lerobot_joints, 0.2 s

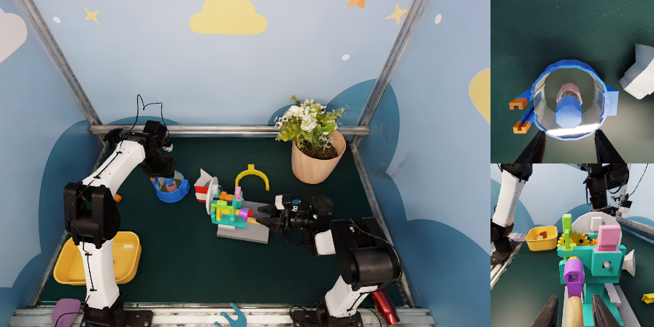R joints 6 96 23 67 -75 -5, 279 -117 154, 16 99 -3, 99 -16 -2, 36. L joints -9 122 109 -63 0 -1, 467 231 117, 25 -4 -97, -15 -99 0, 49. Camera -117 -63 898, 63 0 -77, 0 -100 0
{"right_j1.pos": 6.0, "right_j2.pos": 96.3, "right_j3.pos": 23.1, "right_j4.pos": 67.1, "right_j5.pos": -75.2, "right_j6.pos": -5.0, "right_grip.pos": 37, "left_j1.pos": -9.1, "left_j2.pos": 121.5, "left_j3.pos": 109.4, "left_j4.pos": -63.0, "left_j5.pos": 0.3, "left_j6.pos": -1.3, "left_grip.pos": 50}

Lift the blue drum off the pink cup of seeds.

{"right_j1.pos": 6.0, "right_j2.pos": 96.3, "right_j3.pos": 23.1, "right_j4.pos": 67.1, "right_j5.pos": -75.2, "right_j6.pos": -5.0, "right_grip.pos": 35, "left_j1.pos": -9.0, "left_j2.pos": 122.7, "left_j3.pos": 106.2, "left_j4.pos": -58.7, "left_j5.pos": 0.2, "left_j6.pos": -1.7, "left_grip.pos": 51}
